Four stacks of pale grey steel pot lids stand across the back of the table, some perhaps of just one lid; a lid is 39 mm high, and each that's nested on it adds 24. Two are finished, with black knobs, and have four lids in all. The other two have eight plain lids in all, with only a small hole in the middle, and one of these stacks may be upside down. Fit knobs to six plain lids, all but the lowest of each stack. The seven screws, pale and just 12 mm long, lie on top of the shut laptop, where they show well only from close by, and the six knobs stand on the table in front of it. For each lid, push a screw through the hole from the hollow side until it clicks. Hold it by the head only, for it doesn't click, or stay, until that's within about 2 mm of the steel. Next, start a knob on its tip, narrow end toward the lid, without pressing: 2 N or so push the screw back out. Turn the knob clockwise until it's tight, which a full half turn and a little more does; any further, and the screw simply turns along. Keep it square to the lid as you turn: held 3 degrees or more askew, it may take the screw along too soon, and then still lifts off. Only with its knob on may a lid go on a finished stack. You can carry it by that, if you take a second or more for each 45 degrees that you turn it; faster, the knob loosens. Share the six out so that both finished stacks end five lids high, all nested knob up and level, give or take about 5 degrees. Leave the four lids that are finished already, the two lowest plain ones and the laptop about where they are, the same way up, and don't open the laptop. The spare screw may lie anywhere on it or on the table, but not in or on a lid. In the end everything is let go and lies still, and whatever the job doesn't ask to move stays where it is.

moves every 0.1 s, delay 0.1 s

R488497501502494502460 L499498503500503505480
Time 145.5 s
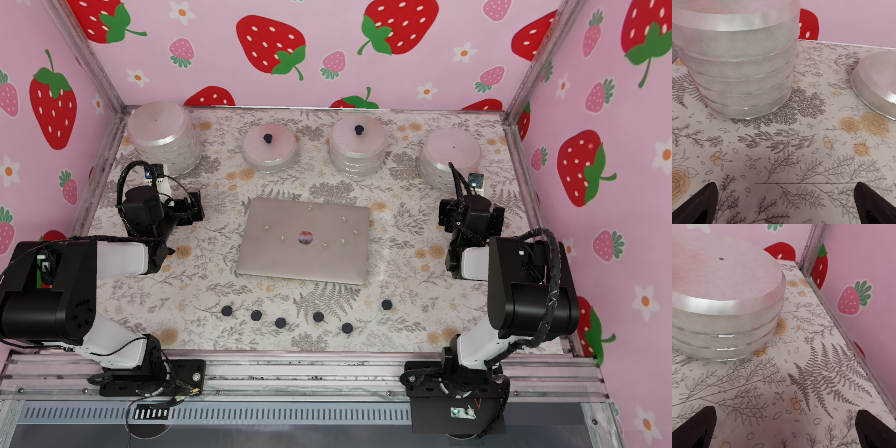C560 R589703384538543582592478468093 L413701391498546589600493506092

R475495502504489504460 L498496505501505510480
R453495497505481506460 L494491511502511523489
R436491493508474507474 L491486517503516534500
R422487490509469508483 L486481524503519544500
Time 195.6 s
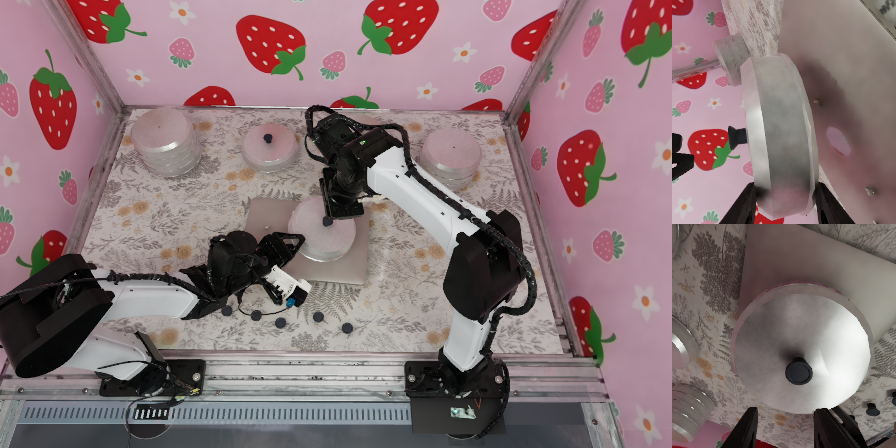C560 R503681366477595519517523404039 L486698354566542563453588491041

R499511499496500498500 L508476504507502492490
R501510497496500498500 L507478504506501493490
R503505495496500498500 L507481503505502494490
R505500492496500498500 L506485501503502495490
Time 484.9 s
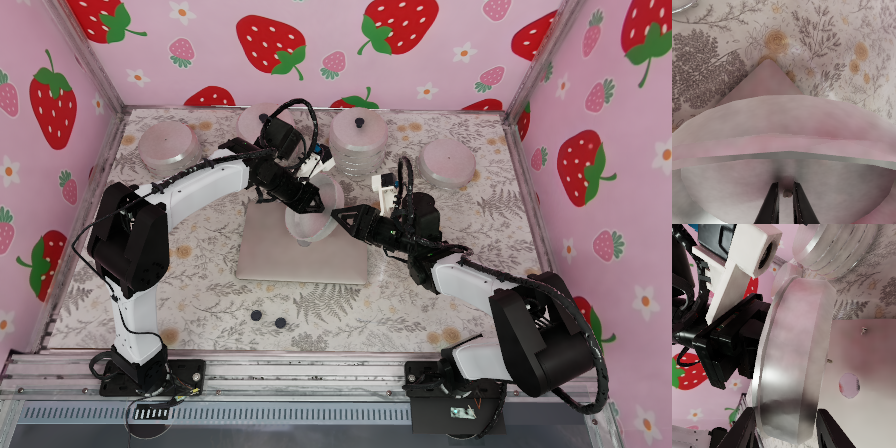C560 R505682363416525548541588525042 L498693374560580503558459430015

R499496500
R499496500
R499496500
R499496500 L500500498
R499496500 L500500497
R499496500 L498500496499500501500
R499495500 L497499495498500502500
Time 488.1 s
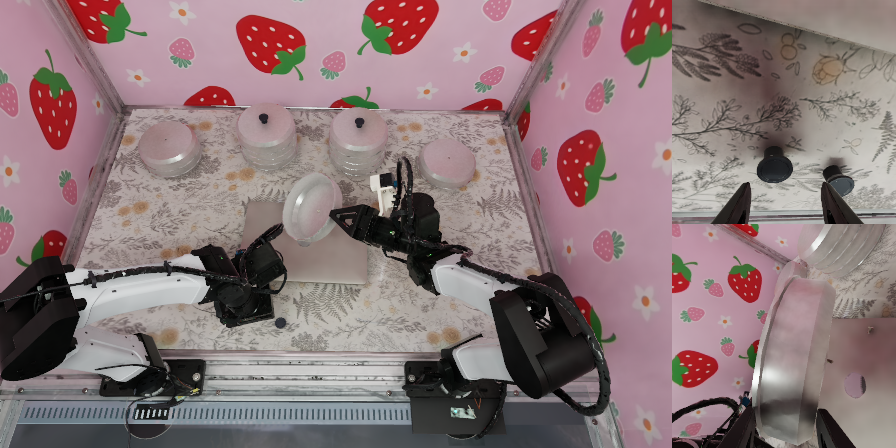C560 R504681362415524547540588526042 L464714319511599501598489518048

L490494507504495503500
L490494507504496504500
L490495506504496504500
L490495505503497503500
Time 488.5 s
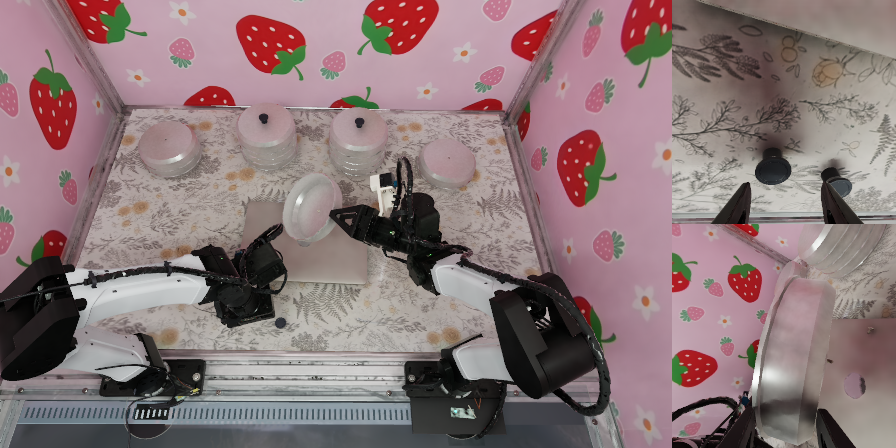C560 R504681362415524547540588526042 L464714319511599502597489520048

L492494504502497502500
L495495503
L498497502
L500498502
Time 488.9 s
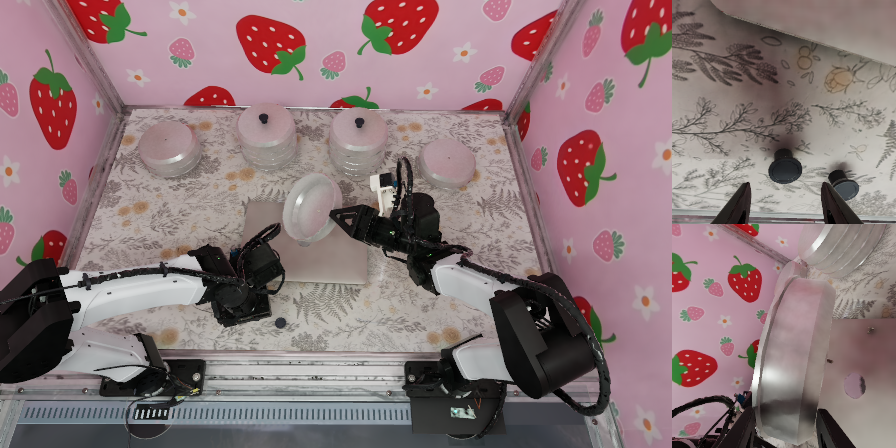C560 R504681362415524547540588526042 L462713320508600504597491522048

L501498502
L502498502
L503498502
L503498501
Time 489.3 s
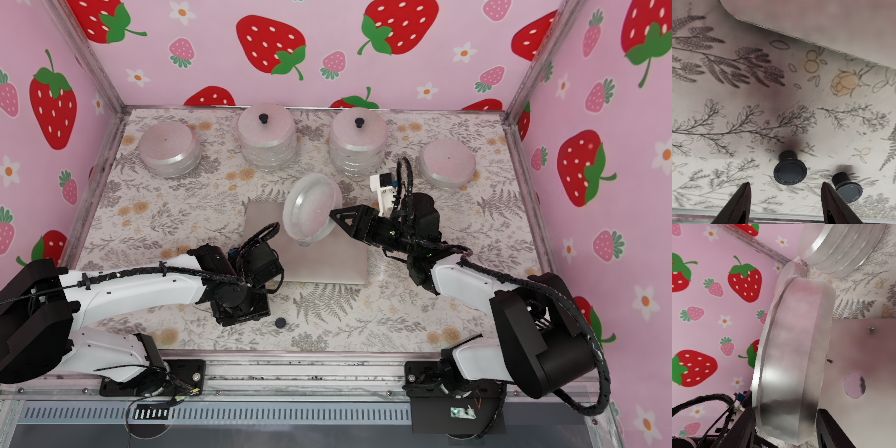C560 R504681362415524547540588526042 L461713320508600504597492523048

L503499501
L502499500
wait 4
L502503499499501502500
L502507499497501504500
L501513499496501506500
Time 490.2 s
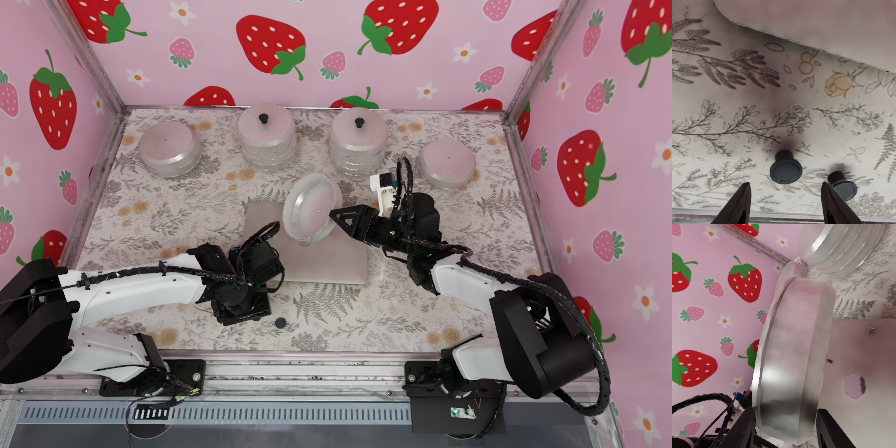C560 R504680362415524547540588527042 L462713321508600505597491523048

L499519499494500509500
L498517498495500508500
L499513498496500506500
L499507498498501503500
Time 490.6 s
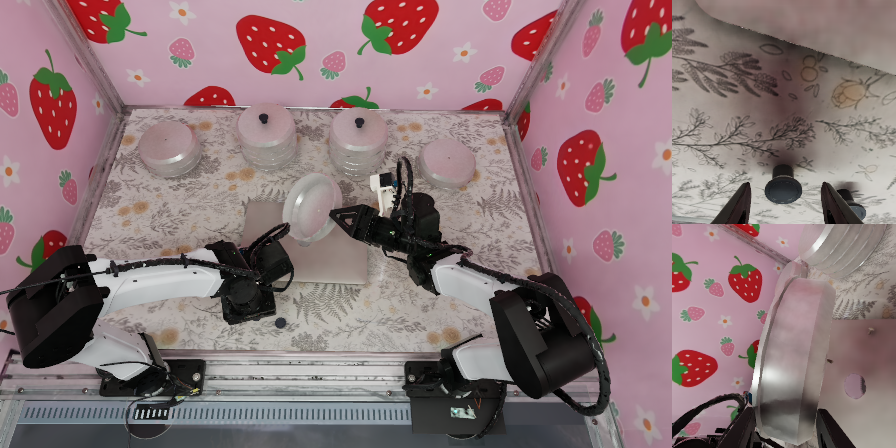C560 R504680362415524547540588527042 L463717321502600501597498523048

L498505498
L498505498
L498505498
L498505498
L498505498
L498505498
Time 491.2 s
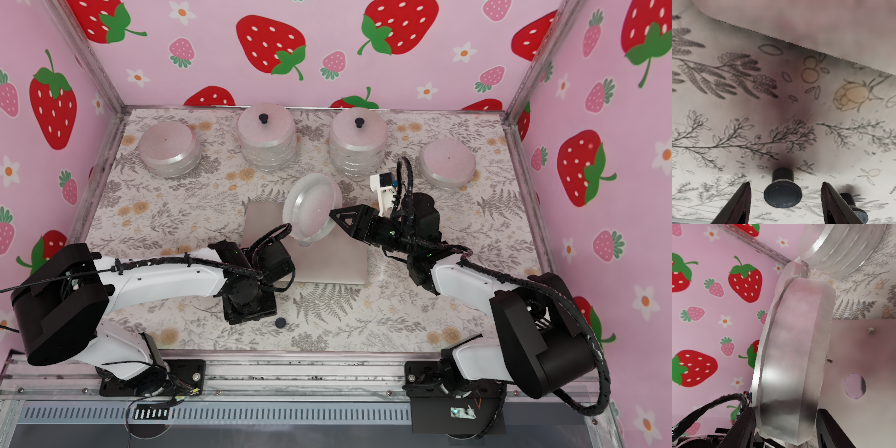C560 R504680362415524548540588527042 L463717321501600500597499523048

L498504498
L499502498
L499501498
L499501498
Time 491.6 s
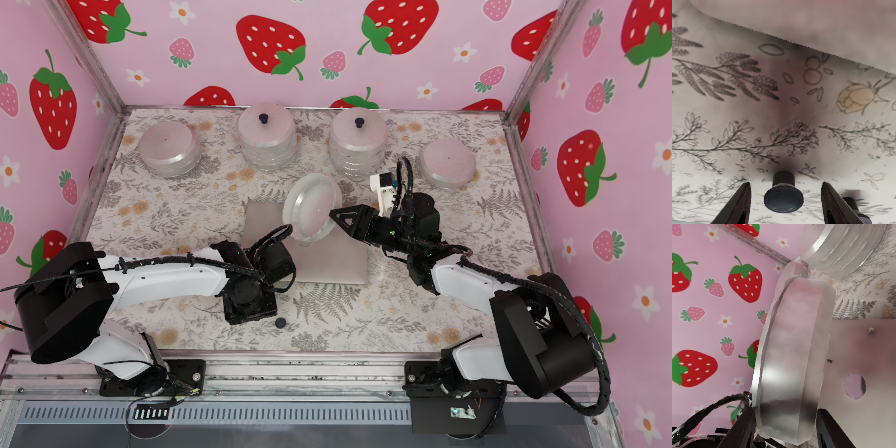C560 R504680362415524548540588527042 L463718321500600500597500523048

L499501499
L499501499
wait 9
R500500501 L499500499499500500468
L499500499499500500468
R501501502501501499490 L499500499499500500483
R502502504502503498490 L499500499500499500494
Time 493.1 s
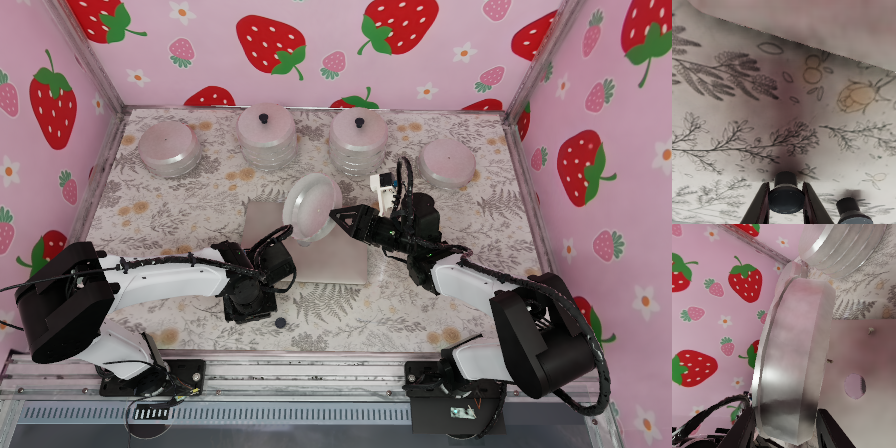C560 R504680362415524548540588527042 L463718321500600499598500522023

R501503504510502493490 L499500499500499500494
R500504504518501488490 L499500499499499501494
R498505502529498481490 L499500499499499500504
R497506500536495476490
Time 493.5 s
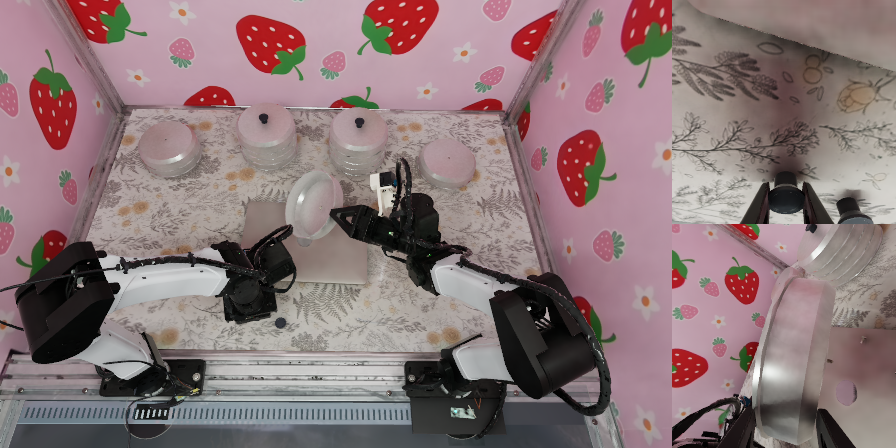C560 R505681363417525551545582534042 L463718321500600499598501522023

R496505500541494472490
R497505500544493471490
R496505500545492469490
R497506500545492468490 L499498499
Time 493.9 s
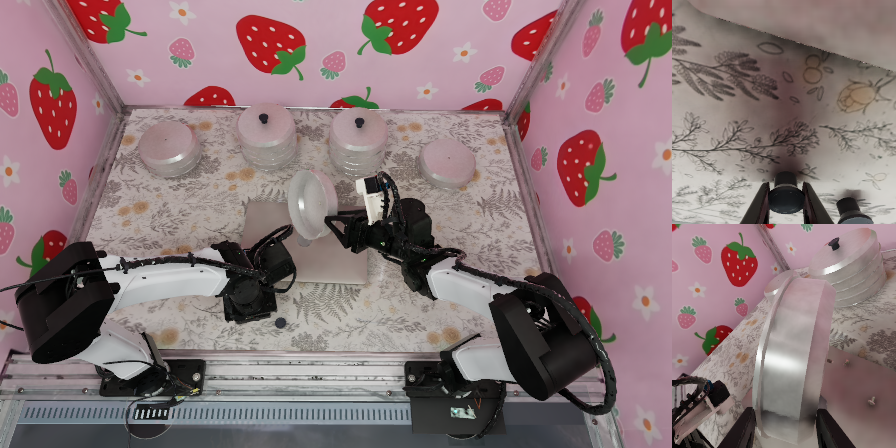C560 R503682362420527554559551563042 L463718321500600499598501522023

R496505500545492468490 L498491498501500498500
R497506500545492467490 L497483498502500497500
R497506499544492467490 L494466498504497494500
R497506500544492466490 L492453498505493492500
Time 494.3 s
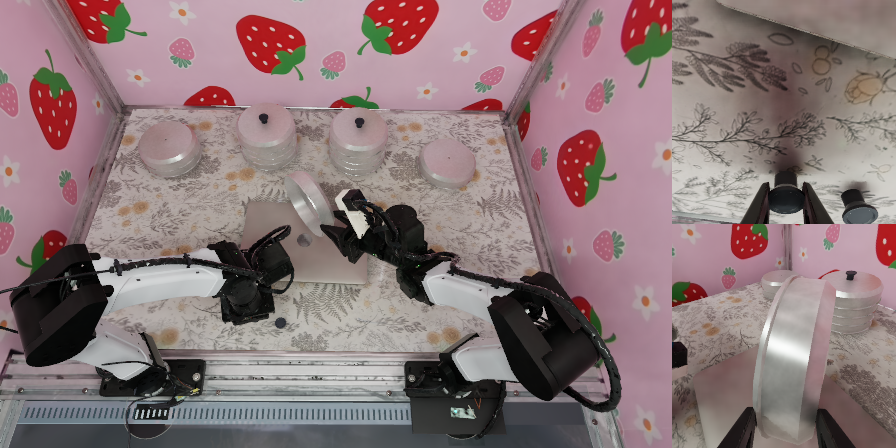C560 R500684361423528557560501580042 L461716320500600499598500522023

R497506500543492466490 L488438501503484492500
R497506501543492465490 L486427506501476493500
R497508501542492465490 L492421521500467492500
R497509501541492464490 L497422530499461491500
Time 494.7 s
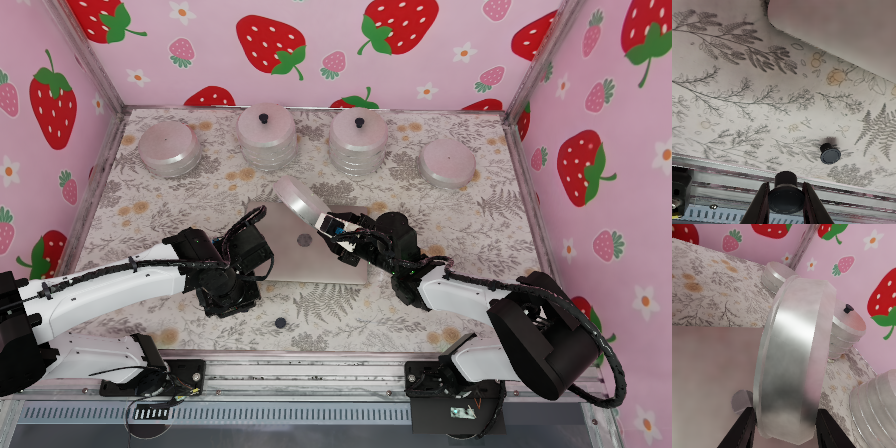C560 R498684360426529561544451576042 L459697321510599503592490537023

R496511500540492463490 L507433546499457490500
R496513500539492462490 L515443557499455490500
R497513500538491462490 L529461572500456489500
R498514501538492462490 L539470583503457486500
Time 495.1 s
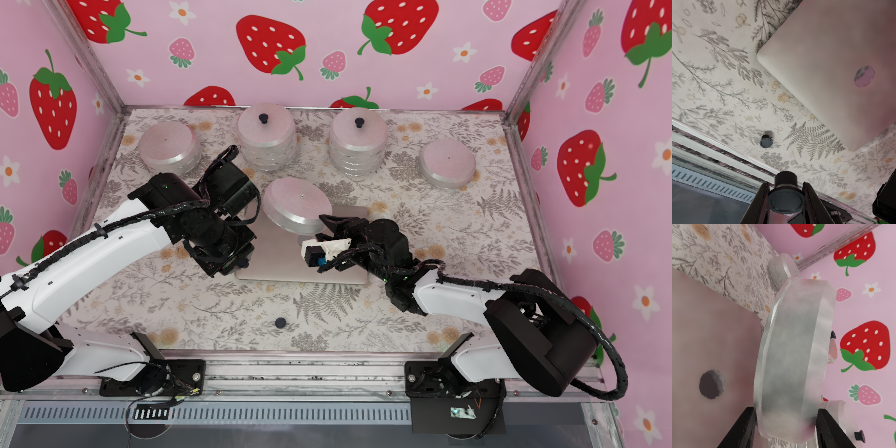C560 R496685359429529565513415552042 L462676337517598509567481572023

R498514500536491463490 L542486580504463487500
R496514499535491463490 L542496575504468488500
R496514496527491470490 L534506557504477490500
R495515494520491476490 L527512543505483492500
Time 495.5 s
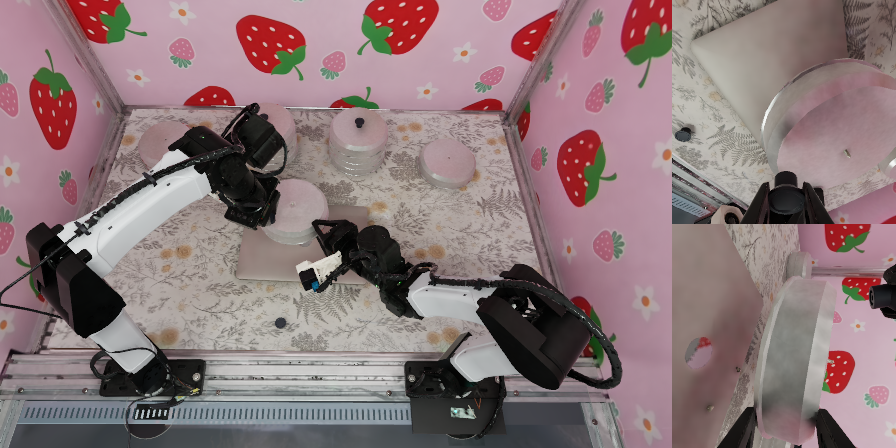C560 R494688358433530567477405520042 L474675359520597514536479591023

R498513497512494484490 L516512527505490494500
R500511499506497490490 L511511518505494495500
R501509500502499494490 L505511511503496498500
R501509500500500496490 L501509506501498500500
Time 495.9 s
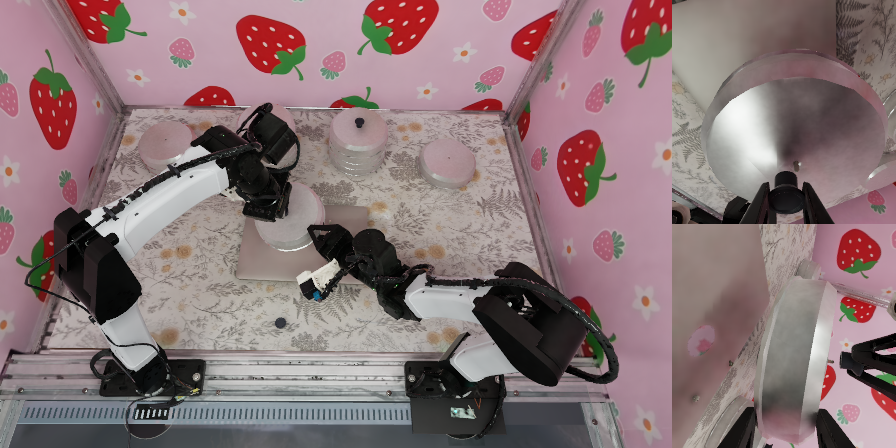C560 R493689356433532567462408505041 L478680364521596516526478594023

R500508500 L502503507
R500508499 L502501507
R500507499 L503501507
R500505499 L502501507
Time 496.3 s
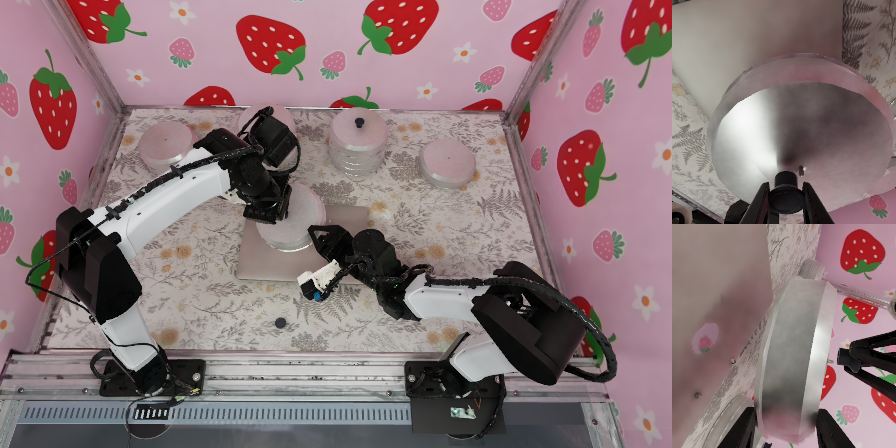C560 R493690357433532567460409504041 L478681364521597516526479594023

R500504499 L502501507
R500503499 L502501507
R500502500 L502500507
L501500506
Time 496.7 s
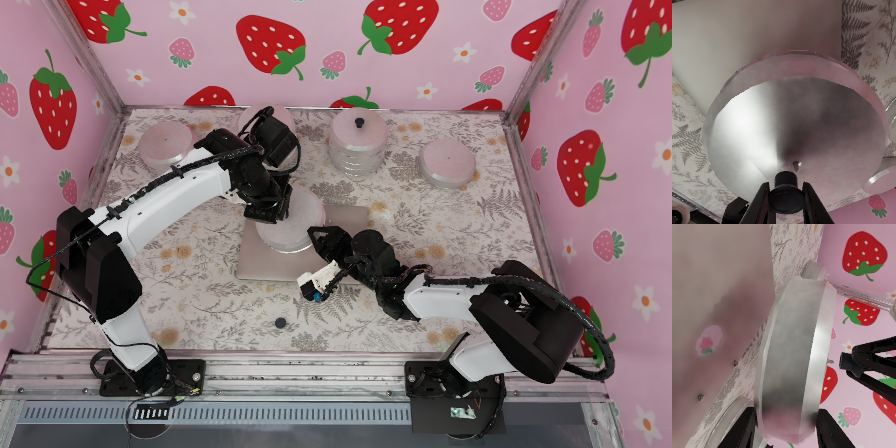C560 R493691356433533567459409505041 L478682364521596516526479594023

L501499505
L500499504
L499499502
L499499502
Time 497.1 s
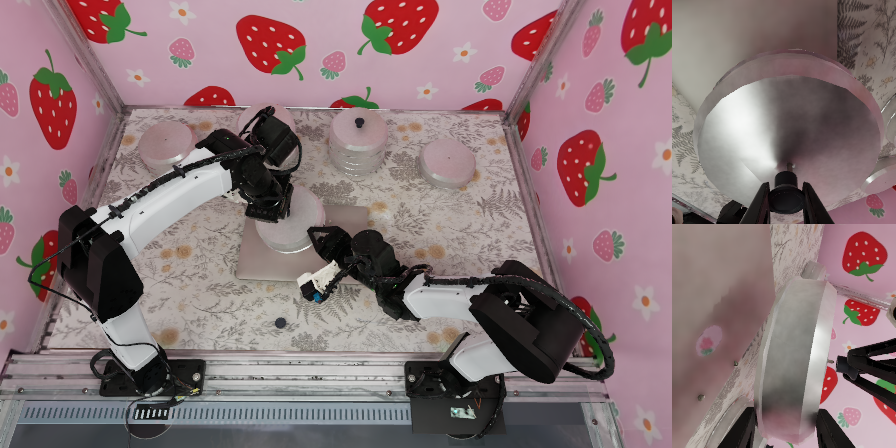C560 R493691356433533567459409505041 L478682365521596517525478594023

hold
hold
hold
hold
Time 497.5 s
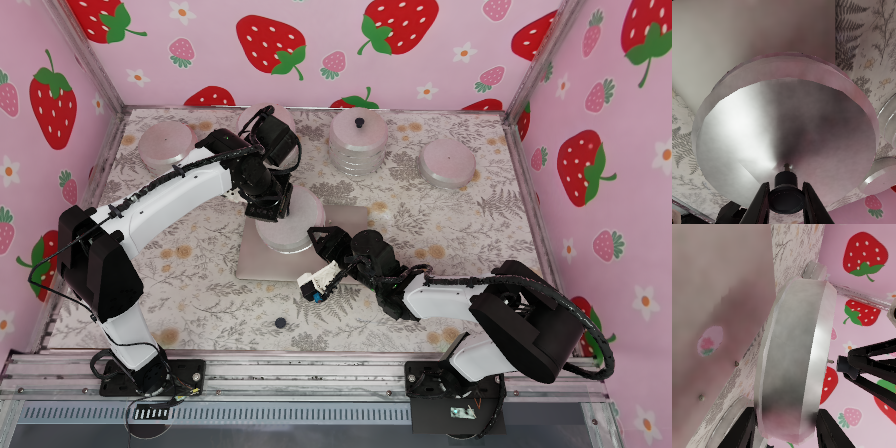C560 R493691356433534567459409505041 L478682366521596518525477594023

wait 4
L501500500
L501501500
L501502500
L501502500
L501502500
L500504500499500501500
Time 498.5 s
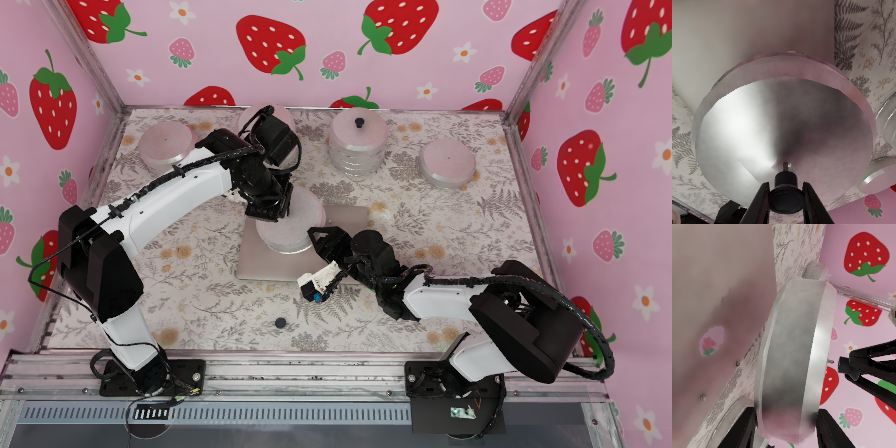C560 R493691356434534567459409505041 L478682366521596518525477594023

L501505500
L501506500
L501505500
L501503500
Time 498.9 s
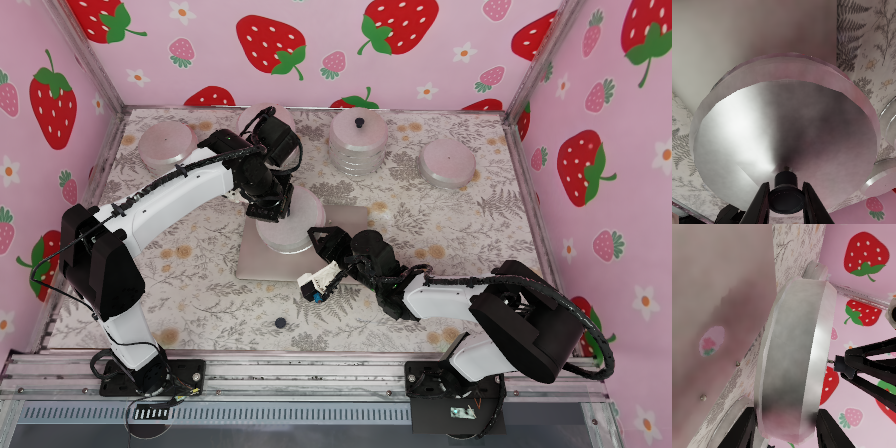C560 R493691356434534567459409505041 L478683366521596517525478594023

L500502500
L500503499
L500503499
L500503499
L500503499
L500502499
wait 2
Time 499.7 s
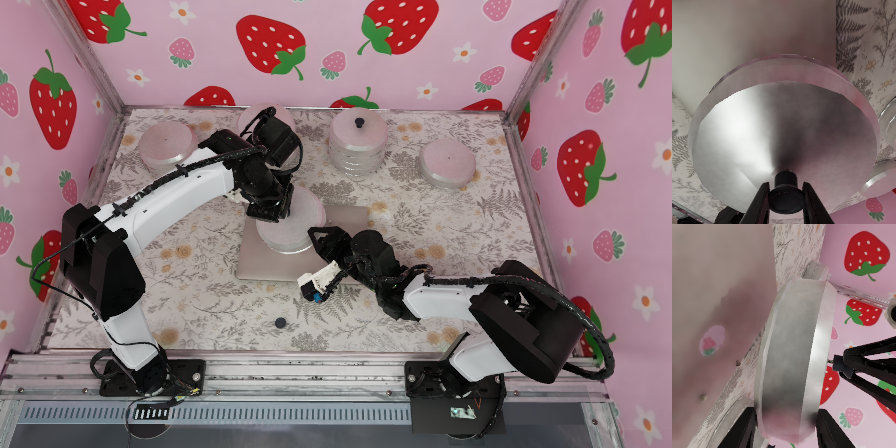C560 R493691356434534567459409505041 L478683366520596517525478594023

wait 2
L500501499499500500500
L501501500
L501502500499502501500
L501502500499503502500
L501500500501512503500
R499498500 L501498501503520504500
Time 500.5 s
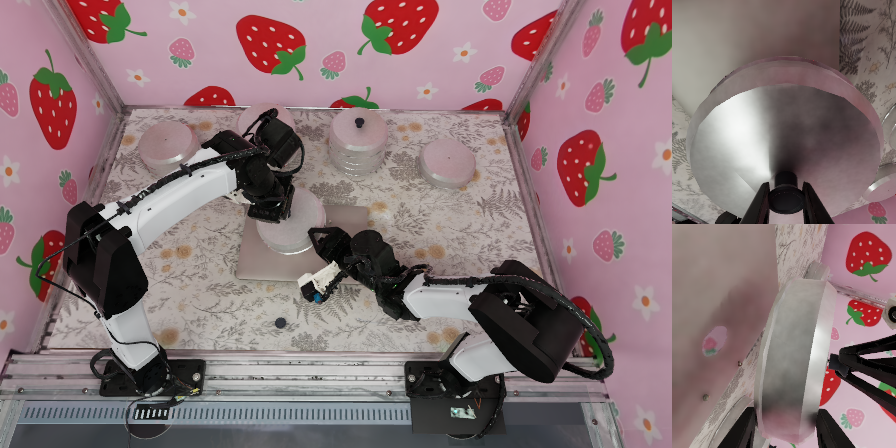C560 R493692356434535567458409506041 L479685366519597516526479594023

R499496500 L501496501506529506500
R499496501 L501496501507535506500
R500496501 L501496501509545508500
R499496501 L501496502511553510500
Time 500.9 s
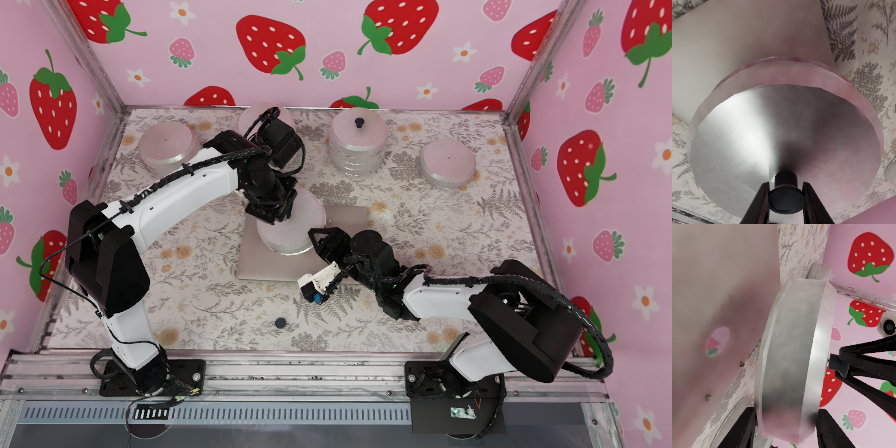C560 R493693356434535566458410506041 L479686367519597516549477584023

R499496500 L501496501513563511500
R499496500 L501497502514569512500
R500496501 L501496502515573513500
R500497501 L502496501515575513500
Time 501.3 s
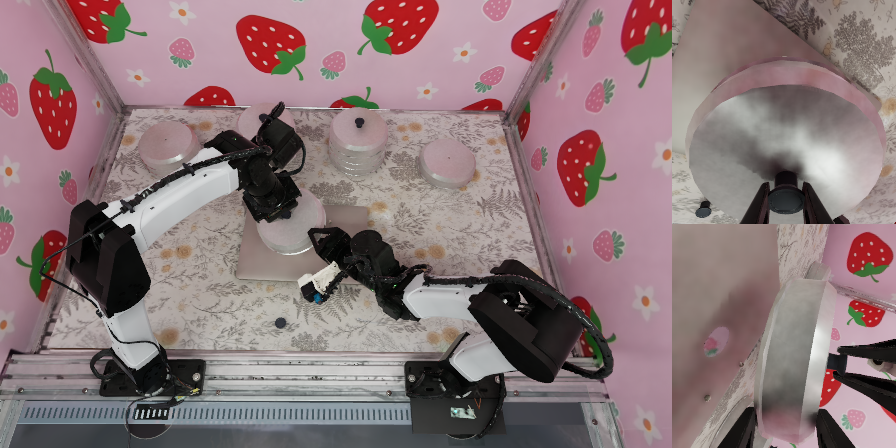C560 R493692356434535566458409506041 L479686367519597516588476541023

R500497500 L502496501515576513500
R499497500 L501496501516576514500
R500497500 L501496501516576514500
R500497501 L501496500516576514500
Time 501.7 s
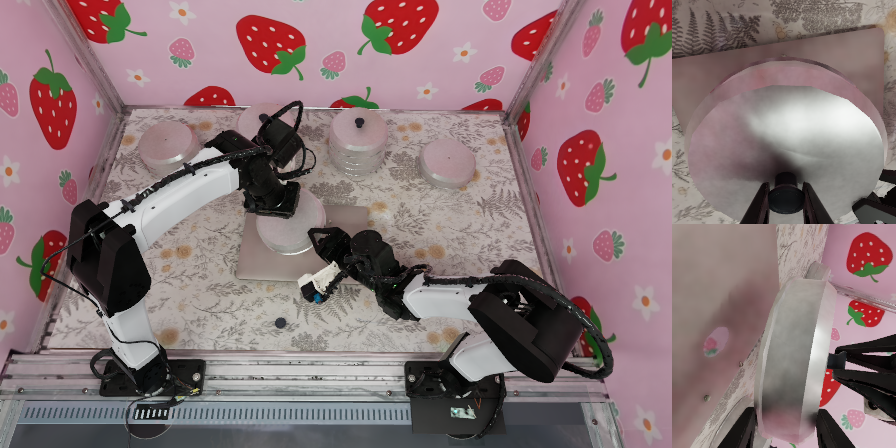C560 R493692356434535566458409506041 L480686366519597516594486470023

R500497500 L501496500515577514500
R500497500 L501496500515577514500
R500497500 L500497500516577514500
R500498501 L500497499516577514500
